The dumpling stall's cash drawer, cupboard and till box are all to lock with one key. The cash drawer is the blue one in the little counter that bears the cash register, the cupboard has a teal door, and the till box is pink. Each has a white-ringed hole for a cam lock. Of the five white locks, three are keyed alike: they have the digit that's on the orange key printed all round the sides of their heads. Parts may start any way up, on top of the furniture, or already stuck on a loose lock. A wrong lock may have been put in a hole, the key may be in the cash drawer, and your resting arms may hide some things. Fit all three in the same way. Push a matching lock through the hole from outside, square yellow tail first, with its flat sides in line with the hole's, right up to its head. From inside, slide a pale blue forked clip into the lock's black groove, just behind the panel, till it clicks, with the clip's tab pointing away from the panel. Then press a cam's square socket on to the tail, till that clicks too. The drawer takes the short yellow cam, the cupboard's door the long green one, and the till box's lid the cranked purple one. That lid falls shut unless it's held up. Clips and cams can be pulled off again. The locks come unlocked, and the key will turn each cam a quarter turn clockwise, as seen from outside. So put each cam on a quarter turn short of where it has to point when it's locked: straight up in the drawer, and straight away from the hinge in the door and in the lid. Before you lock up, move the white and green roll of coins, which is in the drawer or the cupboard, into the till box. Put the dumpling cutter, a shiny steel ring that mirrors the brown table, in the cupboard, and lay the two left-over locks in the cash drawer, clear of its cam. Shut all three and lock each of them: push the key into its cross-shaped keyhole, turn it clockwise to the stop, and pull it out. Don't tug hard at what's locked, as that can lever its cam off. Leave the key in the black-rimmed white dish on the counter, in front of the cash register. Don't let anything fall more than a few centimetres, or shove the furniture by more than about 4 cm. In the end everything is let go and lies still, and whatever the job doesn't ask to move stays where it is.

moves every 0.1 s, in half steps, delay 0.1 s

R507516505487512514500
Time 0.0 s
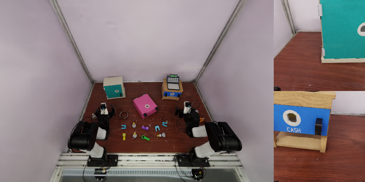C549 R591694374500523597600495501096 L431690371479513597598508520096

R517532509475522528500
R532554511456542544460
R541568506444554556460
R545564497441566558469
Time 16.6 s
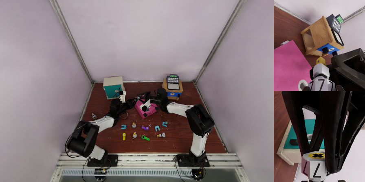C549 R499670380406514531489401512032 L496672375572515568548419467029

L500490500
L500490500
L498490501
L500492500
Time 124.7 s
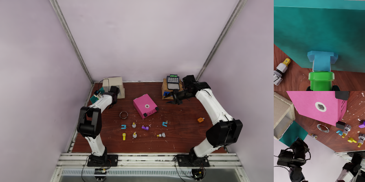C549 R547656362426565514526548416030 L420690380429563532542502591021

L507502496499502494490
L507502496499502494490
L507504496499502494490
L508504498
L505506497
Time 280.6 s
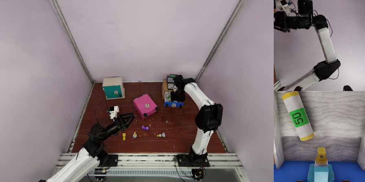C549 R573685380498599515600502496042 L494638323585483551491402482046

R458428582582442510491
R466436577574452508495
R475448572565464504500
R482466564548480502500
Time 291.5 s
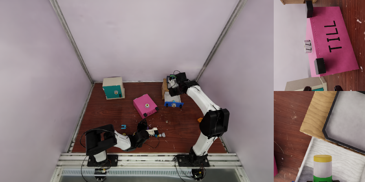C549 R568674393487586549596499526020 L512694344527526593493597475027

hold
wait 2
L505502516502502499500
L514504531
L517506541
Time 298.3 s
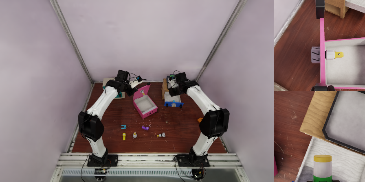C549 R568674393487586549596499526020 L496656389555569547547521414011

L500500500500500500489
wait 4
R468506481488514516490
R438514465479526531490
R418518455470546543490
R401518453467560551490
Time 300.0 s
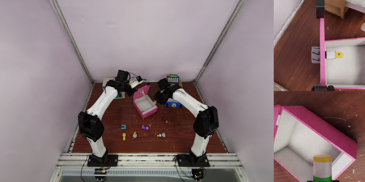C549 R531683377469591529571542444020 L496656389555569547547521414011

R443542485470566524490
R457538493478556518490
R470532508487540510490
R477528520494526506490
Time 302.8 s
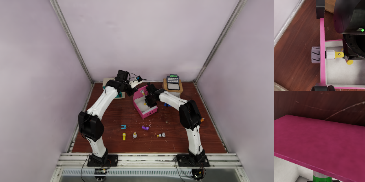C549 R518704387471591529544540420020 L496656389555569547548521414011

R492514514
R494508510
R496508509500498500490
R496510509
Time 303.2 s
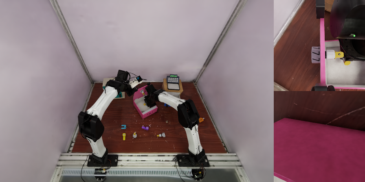C549 R518706389470591530544540420020 L496656389555569547548521414011

R496514509
R499512503
R501508502
hold
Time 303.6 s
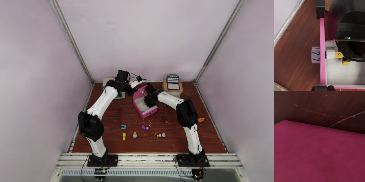C549 R517708389471591529544540420020 L496656389555569547548521414011

hold
hold
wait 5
R497500499498498501527
R497500499498500501527
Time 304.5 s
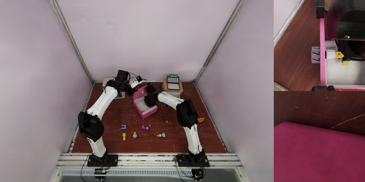C549 R517708390471591530544540420023 L496656389555569547548521415011

R499502498498500501522
R501504495
R501506495
R501506495
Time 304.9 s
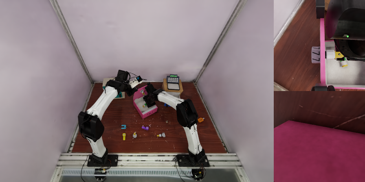C549 R517707390470590530544541420045 L496656389555569547548521415011

R501506495
R501506495
R512484481496500498500
R521462469494500497500
R526448464494500497500
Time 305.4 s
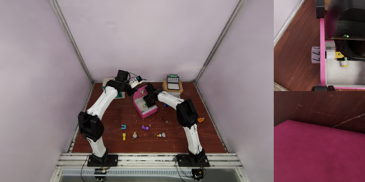C549 R517708389471591528544539419045 L496656389555569547548521415011

R528430465
R517414462500498500500
R507408457503494501500
R517424453501494495500
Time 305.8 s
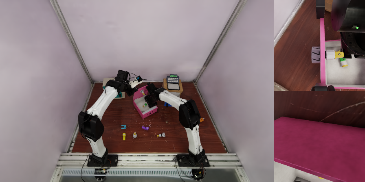C549 R520701385472592526545536418045 L496656389555569547548521415011

R532440456501496490500
R525444460505486488500
R518446467511476487500
R504448463519452482500
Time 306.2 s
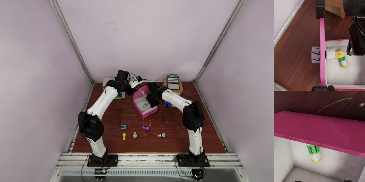C549 R523695381474593524549534420045 L496656389555569547548521415011

R494450457526432478500
R474448448531416482500
R458446444535408484500
R453448439534404487500
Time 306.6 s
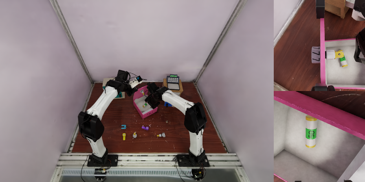C549 R520692375473593524576536446045 L496656389555569547548521415011

R452450438534402487500
R450458434533402490500
R451462431533400490500
R447480429530400492500
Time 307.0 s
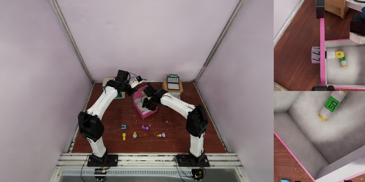C549 R513690365469593521594533492045 L496656389554569547548521415011

R443494429526398494500
R439498431526398497500
R437498432526398501500
R434502434526398505500
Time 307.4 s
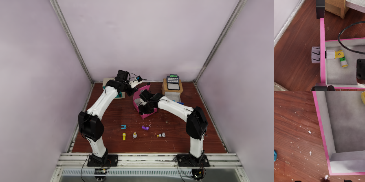C549 R505692355465593513587527540045 L496656389554569547548521415011

R434510434525398507500
R433514437527398510500
R431518441528398512500
R434520446530400512500
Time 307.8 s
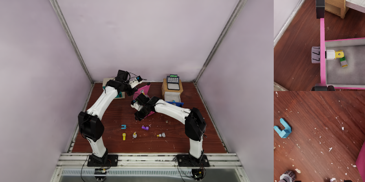C549 R496694346459591505557521579045 L496656389554569547548521415011

R435518448533402513500
R438516453534408515500
R440516456534412515500
R445518469529434513500
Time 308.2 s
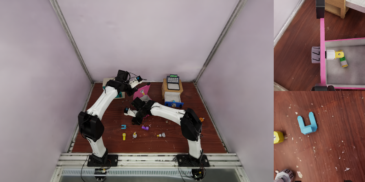C549 R488698340454589499516509598045 L496656389554569547548521415011

R448518479522454510500
R455512489515476510500
R460504498509490508500
R468494500507496508500
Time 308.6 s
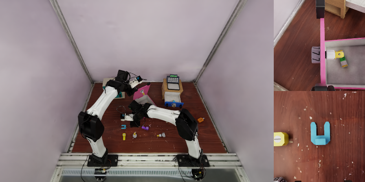C549 R483703338453588498499502600045 L496656389554569547548521415011

R476488502506498506500
R479484500504498507500
R481484499504498507500
R482486497503498505500
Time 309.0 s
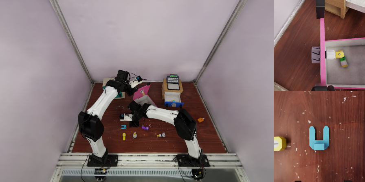C549 R482703339453588499499501600045 L496656389554569547548521415011

R484486496503498505500
R486488496
R492492498
R496496500
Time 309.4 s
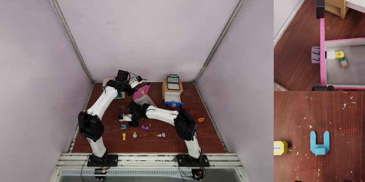C549 R481702338451587499498500600045 L496656389554569547548521415011

R498496501
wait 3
R489510502501500502500
R478524501502500503500
R469538499
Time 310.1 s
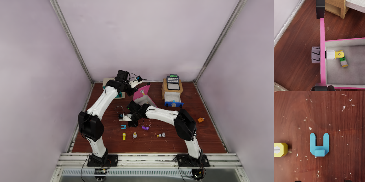C549 R479702339450586500498499600045 L496656389554569547548521415011

R469546499
R477538500501500502500
R483528503
R486520504
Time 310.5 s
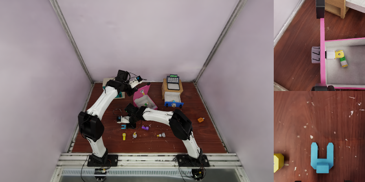C549 R475708338449586500496498600045 L496656389554569547548521415011

R489524502500502500500
R492528498
R496530498495502496500
R496526498496504498500
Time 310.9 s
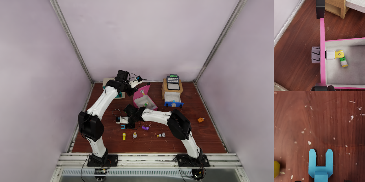C549 R473711338449586500496498600045 L496656389554569547548521415011

R495522499496504498500
R495520499
R497518499
R500512500
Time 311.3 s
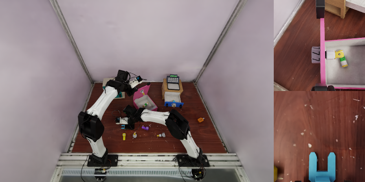C549 R473713338450586499496499600045 L496656389554569547548521415011

R500508500
R500506500
R503506501
R502506499
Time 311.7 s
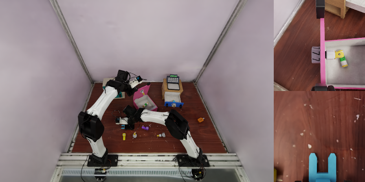C549 R473713338450586499497499600045 L496656389554569547548521415011

R502504499
R502504499
hold
hold
R502502499500498500460
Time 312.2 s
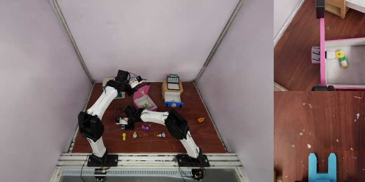C549 R473714338450587499498499600045 L496656389554569547548521415011

R502502499500498500460
R502502499500498500476
R502502499500498500486
R502502499500498500486
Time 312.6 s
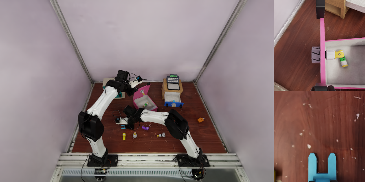C549 R472714338450586499498499600015 L496656389554569547548521415011

R502502499500500500486
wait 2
R503504498
R503504498
hold
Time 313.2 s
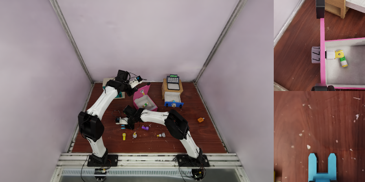C549 R472714338449586500498499600015 L496656389554569547548521415011

R503502498
R503502498
R503502498
R503502498
R503502498
R503502498
R503502498
R503502498
R503502498
R503502498
R514486492497500495490
R526470485495500491490
R520456495499508494490
R511442507503514498490
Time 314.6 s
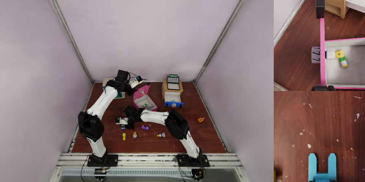C549 R474713337452587498498501600015 L496656389554569547548521415011

R498432536517540509490
R484420560527562519490
R482410576534582531490
R476400590539592542490
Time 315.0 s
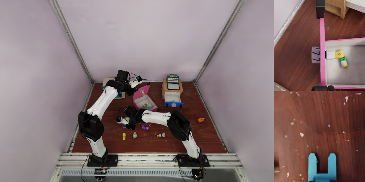C549 R477712340455588514519494598015 L496656389554569547548521415011

R479396595537596552490
R481392599537596559490
R487400598536594565490
R490408594533592569490
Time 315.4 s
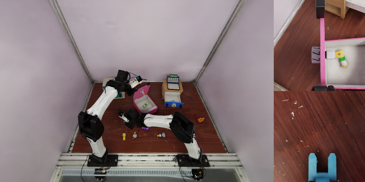C549 R477708349456578545558487580015 L496656389554569547548521415011

R496402588533590576490
R498390584534588582490
R504386579533584589490
R508386574534580594490
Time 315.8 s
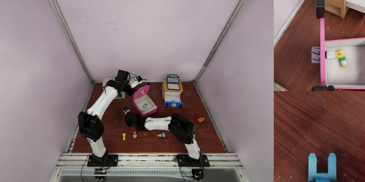C549 R479704358460559570586498551015 L496656389554569547548521415011

R516390567531576597490
R520394562530572598490
R534404563529570601490
R548414567527568602490
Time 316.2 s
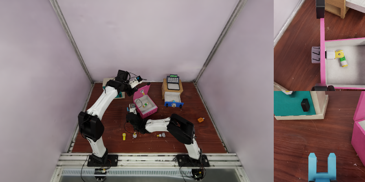C549 R482694366468536588593529522015 L496656389554569547548521415011

R545410562526562608490
R538398557529556613490
R538398550529550613490
R539406542529544613490
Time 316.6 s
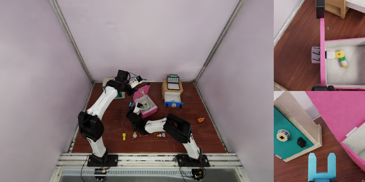C549 R486688372480515597576565505015 L496656389554569547548521415011

R537414539526536608490
R533420536524530602490
R530422536525524594490
R527426535526520592490
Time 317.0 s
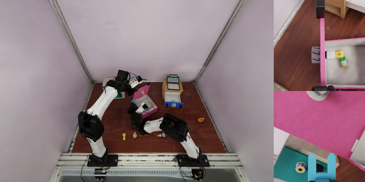C549 R490681376490500600543590504015 L496656389554569547548521415011

R526432533527516586490
R526436533527512582490
R524444533525508571490
R523448531522506561490
